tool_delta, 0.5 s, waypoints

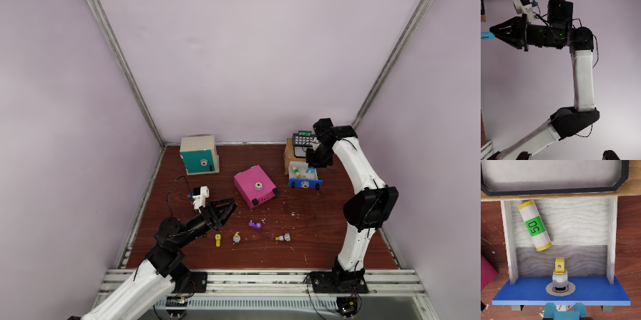R 309 671 528, -3 97 24, 99 6 -14, 15. L -37 557 281, 85 -17 50, -9 -98 -18, 46. Camera 873, -1 77 64, 100 2 0

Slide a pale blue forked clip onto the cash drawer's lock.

R486494530492492494485 L500500500500500500501
